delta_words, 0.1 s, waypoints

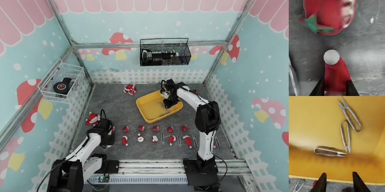R 182 770 516, -8 99 11, 85 1 52, 39. L -247 861 277, 1 99 15, 100 -1 0, 31. Camera 884, 0 78 63, 100 0 0

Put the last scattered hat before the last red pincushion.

R right 3 down 38 away 30 ccw 7 tipright 1 open 1 L left 2 down 8 near 4 tipnear 1 tipleft 1 close 5
